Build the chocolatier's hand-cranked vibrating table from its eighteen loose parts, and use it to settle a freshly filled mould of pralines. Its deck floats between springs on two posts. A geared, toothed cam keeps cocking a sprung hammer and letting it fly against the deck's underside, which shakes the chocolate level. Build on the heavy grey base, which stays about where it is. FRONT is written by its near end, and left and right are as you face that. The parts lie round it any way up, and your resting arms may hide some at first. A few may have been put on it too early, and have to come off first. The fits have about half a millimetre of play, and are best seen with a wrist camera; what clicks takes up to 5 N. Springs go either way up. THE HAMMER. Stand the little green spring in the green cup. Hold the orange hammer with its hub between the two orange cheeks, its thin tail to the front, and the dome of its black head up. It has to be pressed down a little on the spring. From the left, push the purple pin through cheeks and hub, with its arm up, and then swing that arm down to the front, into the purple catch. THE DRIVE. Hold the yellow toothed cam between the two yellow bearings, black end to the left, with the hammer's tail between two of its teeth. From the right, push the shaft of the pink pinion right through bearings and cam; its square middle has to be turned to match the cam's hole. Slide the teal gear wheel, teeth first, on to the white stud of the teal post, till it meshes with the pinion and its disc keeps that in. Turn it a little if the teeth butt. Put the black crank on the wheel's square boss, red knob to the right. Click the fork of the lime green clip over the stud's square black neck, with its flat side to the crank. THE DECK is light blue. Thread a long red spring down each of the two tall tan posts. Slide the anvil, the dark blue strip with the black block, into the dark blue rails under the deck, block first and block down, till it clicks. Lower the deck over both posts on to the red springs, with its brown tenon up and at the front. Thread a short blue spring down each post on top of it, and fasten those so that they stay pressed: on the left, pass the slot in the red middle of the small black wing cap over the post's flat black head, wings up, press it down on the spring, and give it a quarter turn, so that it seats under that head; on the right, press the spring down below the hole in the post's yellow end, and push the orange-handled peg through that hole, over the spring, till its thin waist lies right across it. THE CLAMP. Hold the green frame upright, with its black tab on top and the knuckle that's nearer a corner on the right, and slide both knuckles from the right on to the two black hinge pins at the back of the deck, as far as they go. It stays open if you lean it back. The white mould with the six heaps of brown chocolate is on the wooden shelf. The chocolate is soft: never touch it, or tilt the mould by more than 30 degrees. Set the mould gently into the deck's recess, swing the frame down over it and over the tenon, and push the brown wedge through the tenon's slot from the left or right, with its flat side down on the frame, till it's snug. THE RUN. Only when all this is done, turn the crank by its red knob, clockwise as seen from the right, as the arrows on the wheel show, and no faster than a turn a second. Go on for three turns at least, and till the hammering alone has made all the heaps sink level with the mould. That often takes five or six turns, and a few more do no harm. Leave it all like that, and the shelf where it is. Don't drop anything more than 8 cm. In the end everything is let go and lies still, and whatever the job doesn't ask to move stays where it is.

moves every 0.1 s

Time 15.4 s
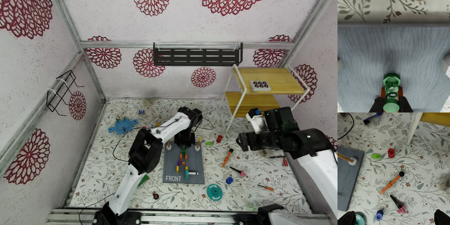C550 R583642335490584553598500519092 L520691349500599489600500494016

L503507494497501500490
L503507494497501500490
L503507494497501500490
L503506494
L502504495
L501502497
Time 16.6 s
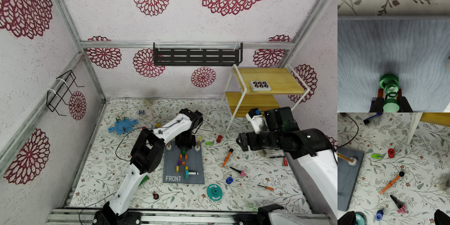C550 R583642335490584553598500519092 L521695347499599484600501494016

L497496501
L497494502
L497494502
L497494502
L497494502
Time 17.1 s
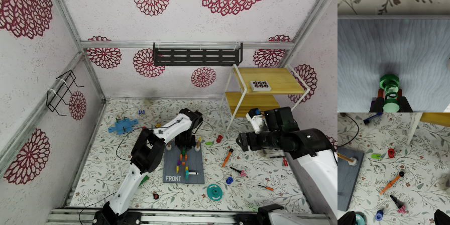C550 R583642335490584553598500519092 L521694347498599484600501494016

L497495502
L498496502
L500497502
L501498501
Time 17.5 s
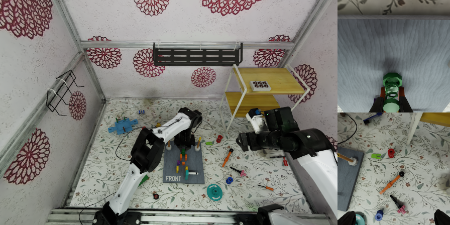C550 R583642335490584553598500519092 L520694347498599483600501495016

hold
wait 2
L501500501
L502501502
L502502502
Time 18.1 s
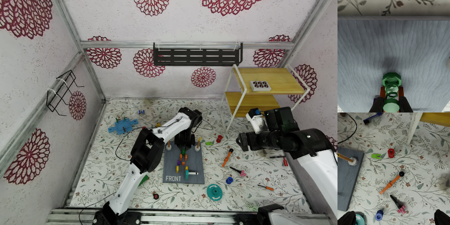C550 R583642335490584553598500519092 L520693348499599484600500495016

L501504501500500499490
L500506500
L500508499
L499509499
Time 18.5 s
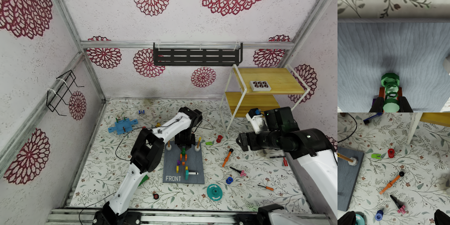C550 R583642335490584553598500519092 L521693348499599484600500494016

L498509498
L498508498498500500490
L498506499
L499505502
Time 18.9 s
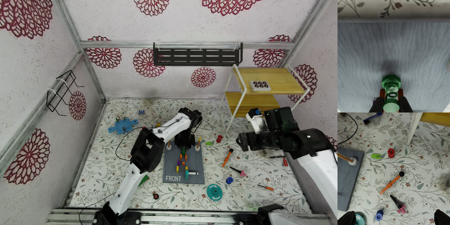C550 R583642335490584553598500519092 L520694348499599484600500494016

L500506504500500500490
L502506504502500500490
L504506503504501500490
L504506503506501499490
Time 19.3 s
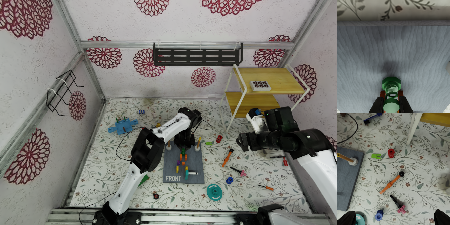C550 R583642335490584553598500519092 L520694348499599484600500494016

L503506503507500499490
L502503503509500500490
L500500500500500500490
L500500500500500500490
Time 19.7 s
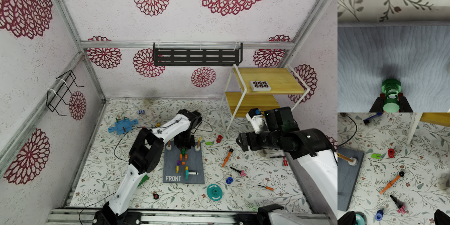C550 R583642335490584553598500519092 L520695348500599487600499493016

hold
L501505499
L501505499
L501504496504500501490
L501504494509499501490
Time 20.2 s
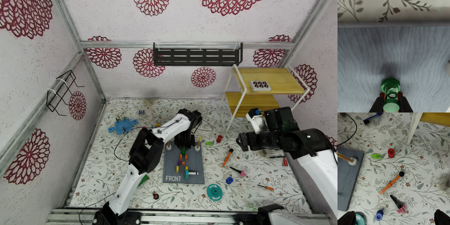C550 R583642335490584553598500519092 L520696348500599488600499493016

L500502492514499502490
L500496494513498502490
L501497497508498502490
L500501500504498501490
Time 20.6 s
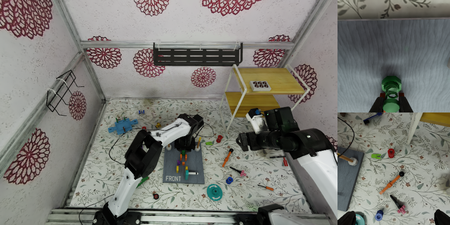C550 R583642335490584553598500519092 L520695347499600497600501493016

L501500499502498500490
hold
hold
L501498499
